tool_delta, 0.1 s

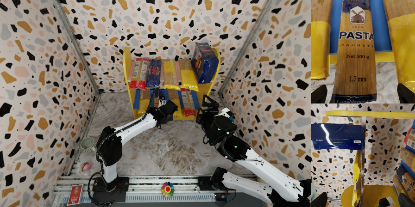R 236 477 405, -2 0 100, 2 100 0, 94. L 43 682 497, 1 70 71, 100 2 -3, 94. Camera 880, 1 76 65, 100 -1 0

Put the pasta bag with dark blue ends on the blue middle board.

R500500500500500500501 L500493484502504498501
